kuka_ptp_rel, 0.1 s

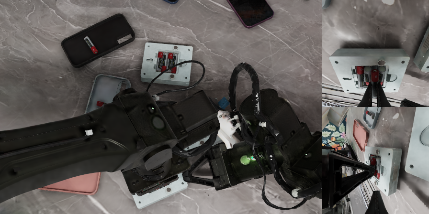R joints 44 85 23 15 -44 42, 134 -16 57, -14 84 -53, 25 -49 -84, 0. L joints -60 99 62 -52 6 -85, 134 40 46, -8 -5 -100, 41 -91 2, 9. Camera 11 13 723, 35 3 -94, 1 -100 -3

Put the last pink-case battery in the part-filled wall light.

L: PTP_REL {A1 0.00, A2 -0.08, A3 0.02, A4 -0.08, A5 0.00, A6 0.00}
L: GRIP(2.0)
